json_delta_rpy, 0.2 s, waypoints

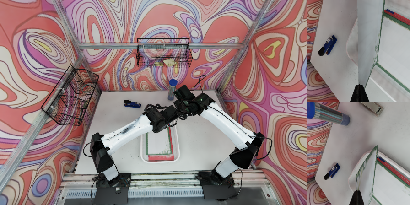R 335 -93 273, 57 8 -81, -70 -47 -54, 1. L 269 53 232, 58 9 -81, -69 -47 -55, 1. Camera -123 64 882, 64 0 -77, -1 -100 0

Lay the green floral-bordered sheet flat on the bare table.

{"right": {"position": {"x": 0.4, "y": -3.4, "z": -0.1}, "rotation": {"roll": -0.9, "pitch": -0.4, "yaw": 0.1}, "grip": 0.00}, "left": {"position": {"x": 0.4, "y": -2.7, "z": 1.1}, "rotation": {"roll": -0.5, "pitch": -0.1, "yaw": -0.5}, "grip": 0.00}}
